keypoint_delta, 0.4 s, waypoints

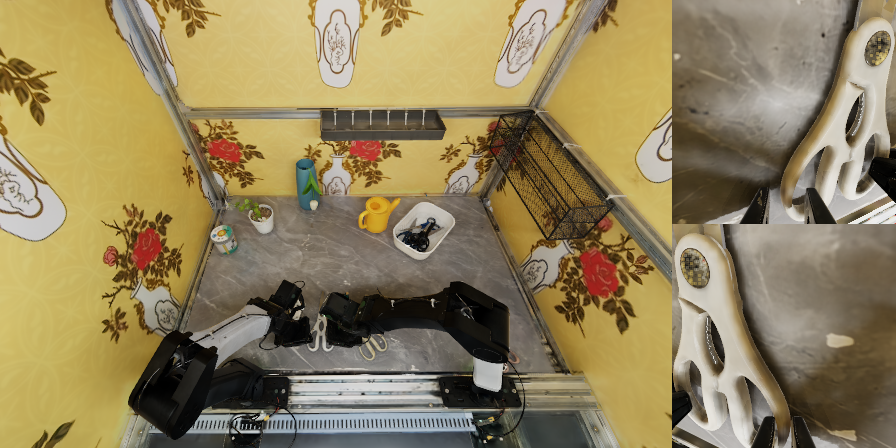R -13 871 261, -36 93 -1, 93 36 -1, 9. L -99 870 263, 40 91 -3, 91 -40 2, 20. Camera 888, -1 77 63, 100 1 0

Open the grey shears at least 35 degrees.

R500500499509504501493497501 L500500502495502502503499503
